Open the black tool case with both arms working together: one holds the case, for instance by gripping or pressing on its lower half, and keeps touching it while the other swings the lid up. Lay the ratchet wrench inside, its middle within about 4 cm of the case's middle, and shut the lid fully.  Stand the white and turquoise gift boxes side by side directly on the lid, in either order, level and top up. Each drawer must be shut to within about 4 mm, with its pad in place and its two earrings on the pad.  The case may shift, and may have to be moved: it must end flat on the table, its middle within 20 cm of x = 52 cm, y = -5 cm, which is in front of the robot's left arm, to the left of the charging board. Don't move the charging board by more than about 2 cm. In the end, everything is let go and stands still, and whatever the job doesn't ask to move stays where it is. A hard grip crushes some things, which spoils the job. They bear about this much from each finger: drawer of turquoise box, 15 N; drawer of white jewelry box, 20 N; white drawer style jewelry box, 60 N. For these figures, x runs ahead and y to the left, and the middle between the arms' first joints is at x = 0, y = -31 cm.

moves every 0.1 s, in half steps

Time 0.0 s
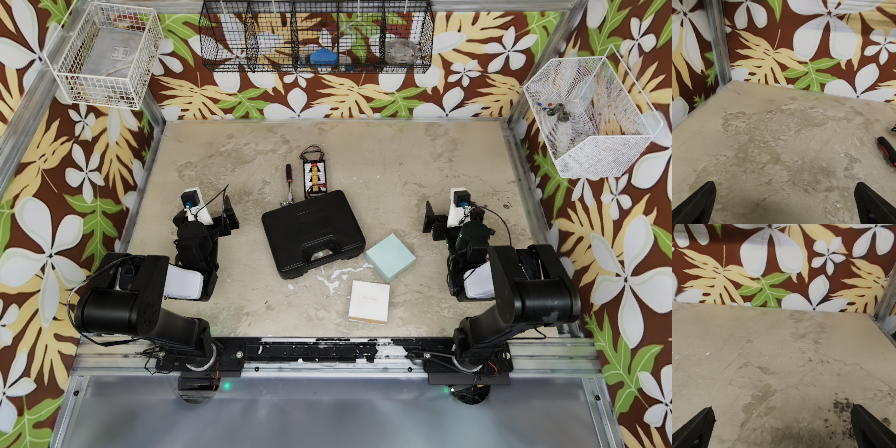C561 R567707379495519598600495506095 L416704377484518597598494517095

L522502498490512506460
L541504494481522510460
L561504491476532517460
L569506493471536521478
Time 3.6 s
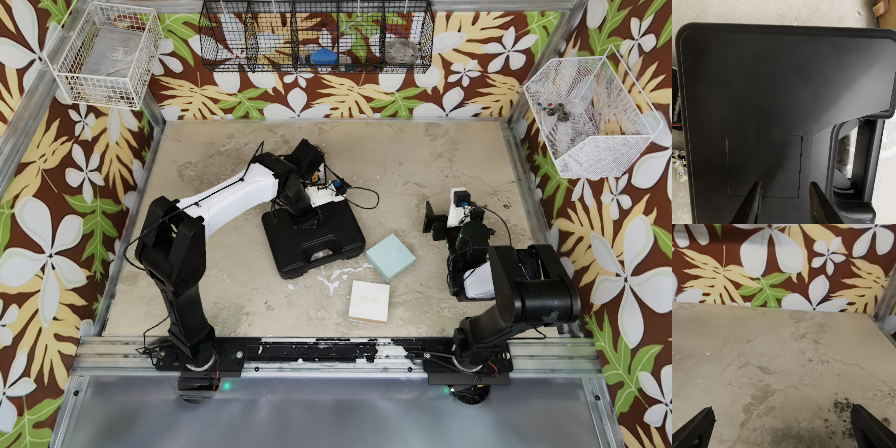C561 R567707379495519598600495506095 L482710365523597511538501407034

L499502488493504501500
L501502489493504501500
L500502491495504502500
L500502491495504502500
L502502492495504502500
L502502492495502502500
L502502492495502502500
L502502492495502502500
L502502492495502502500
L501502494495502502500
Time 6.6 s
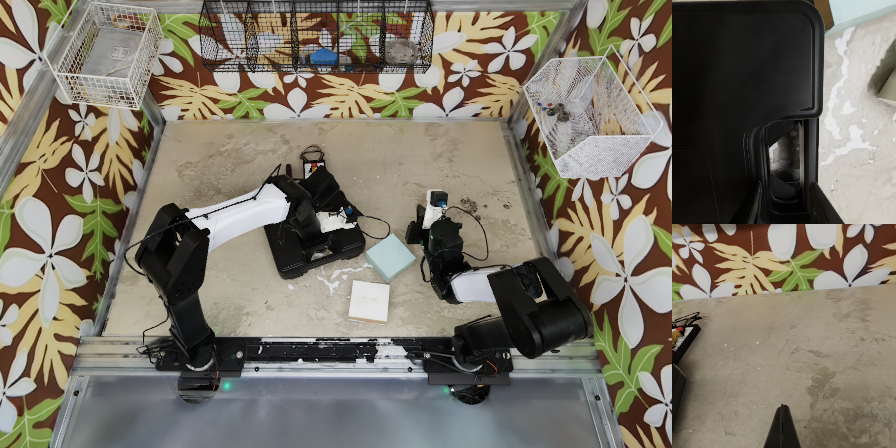C561 R549708376487529595599512510000 L487716351521598502531496405034

R458516490478516525500 L508506477509492496500
R460510490481514524500 L502508483508490497500
R468506492484512521500 L502506488508492497500
R478502495489512517500 L504500493508492497500
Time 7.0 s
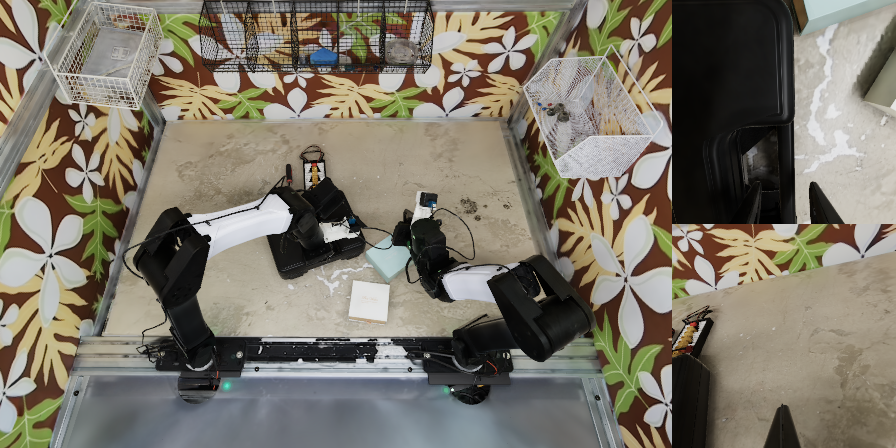C561 R540711374486538592597524505000 L489719345521598503531496405034

R490500497494510512500 L500502500508492497500
R497496501496508507500 L495506504508492497500
R503494504500506504500 L493510505508492497500
R500490504501506503500 L493512505507494499500
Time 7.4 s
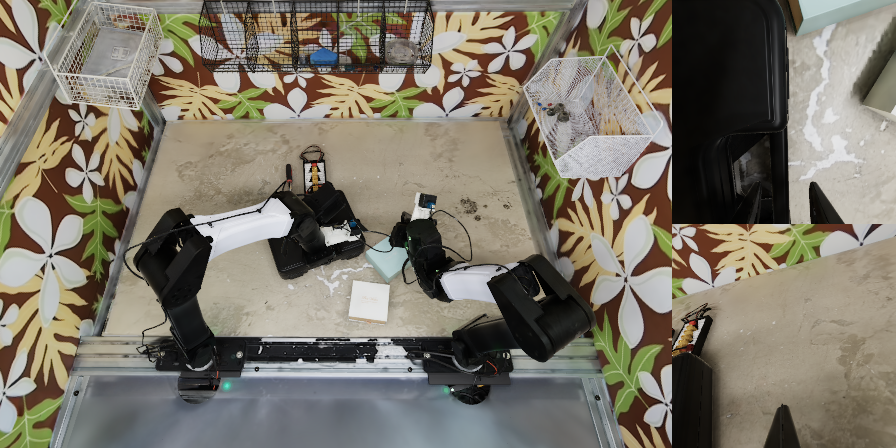C561 R540712373487540591596527502000 L490721344522597503532496405034

R499488506 L495504506507494499500
R499488506 L495506506507494499500
R497488505 L493512505507494499500
R497488505 L491514504506494501500
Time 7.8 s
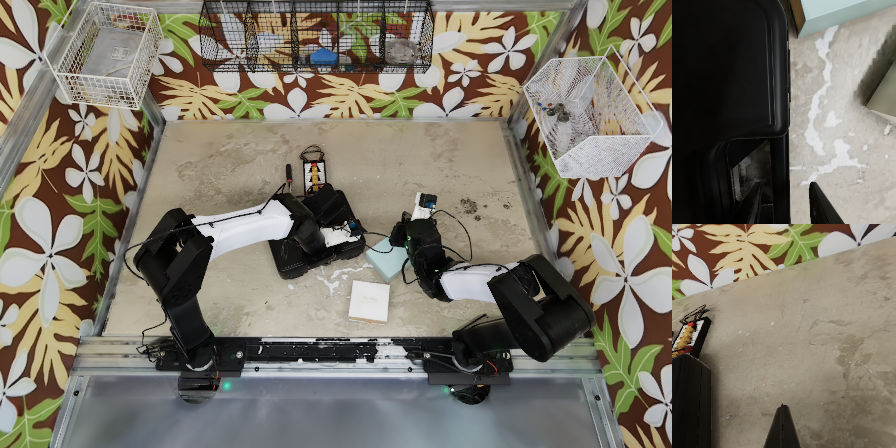C561 R540712373488540591596527501000 L490722345523597504532496405034

R497488505 L491508504506494501500
R497488505 L493504505506496501500
R497488505 L493504505506496501500
R497488505 L492504503505496503500
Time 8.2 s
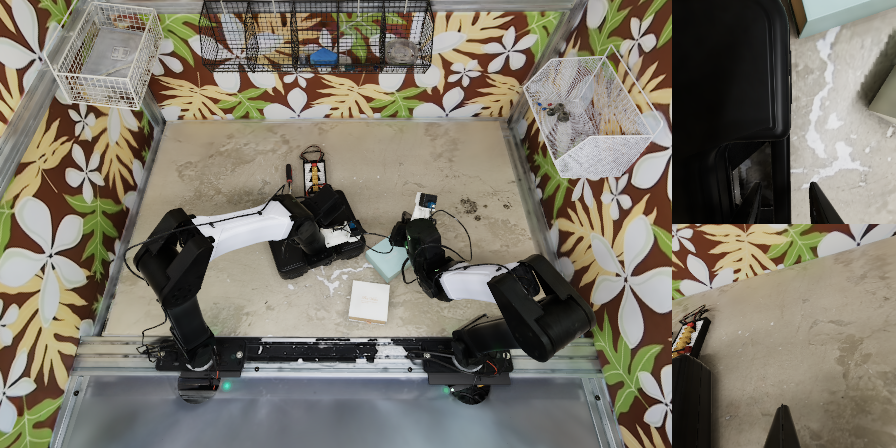C561 R540712373488540591596527500000 L490722345524597504532496405034

R495488504 L490504502505496503500
R496492503 L490504502504496502500
R496492503 L489504503504494502500
R498492504 L489504503504494502500
R498492504 L489504503505494503500
R498492504 L489504503505494503500
R498492504 L489504503505494503500
R498492504 L487504502504494502500
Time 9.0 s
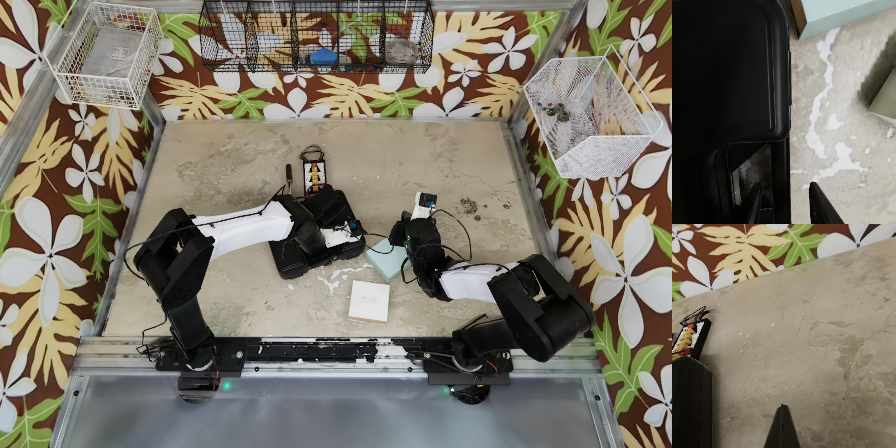C561 R540711373489540591596527500000 L490722345524597505532497405034

R498492504 L487504502504496502500
R499494502 L490500502
L495496504
L495496504
L495496504
L495496506
L495496506
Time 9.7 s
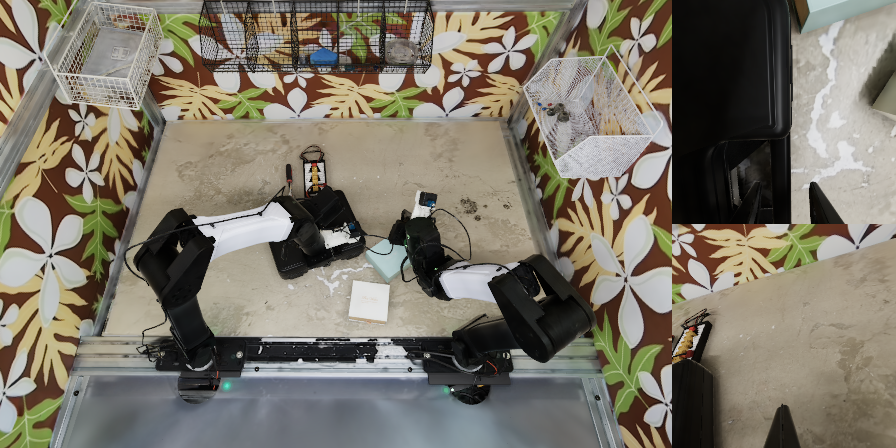C561 R539711374489539591596528500000 L490723345523597505533497406034

L494496503
L494498503
L495496502
L496496503
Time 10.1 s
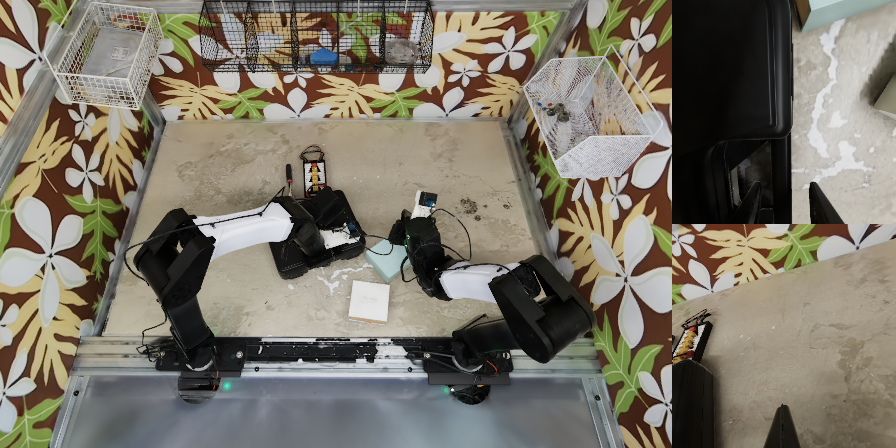C561 R539710374489539591596528500000 L490723345523597505533497406034

L496496503
L495496504
L496496503
L496496503
L496496503
L495496502
L495496502
L496494503
L498492504
L498492504
L498492504
L498492504
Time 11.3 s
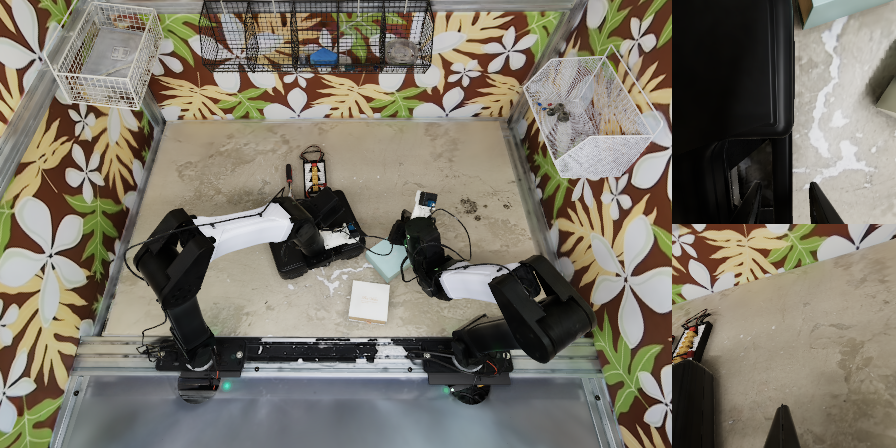C561 R539710374489539591596528500000 L489723345522597506533498406034

L498492504
L499496502
hold
hold
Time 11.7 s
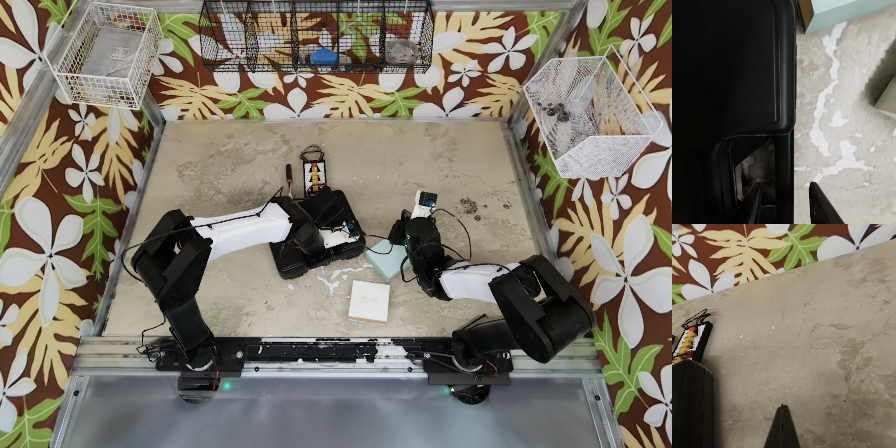C561 R539710374489539591596528500000 L489722345523597507534499406034

hold
L498502499500500500493
L498502499500500500493
L500500500500500500486
L500498500500500500486
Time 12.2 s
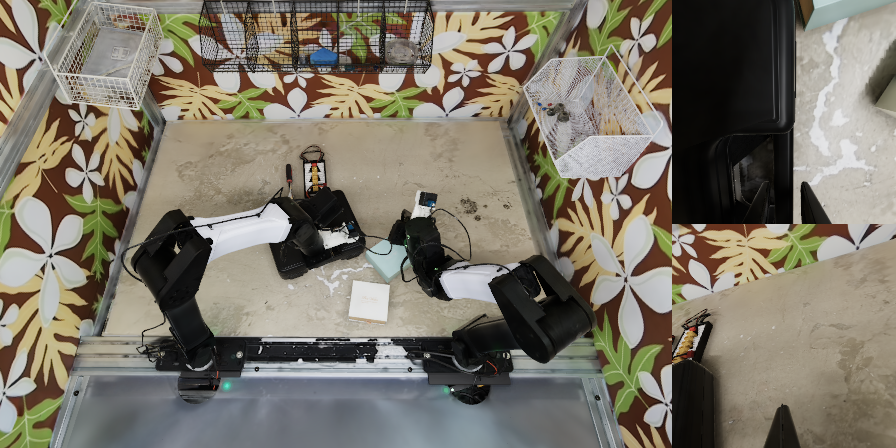C561 R539710374489539591596528500000 L489723345523597507534498406020

L502498501500500500487
L502498501500500500490
L502498501500500500492
L502498501500500500495
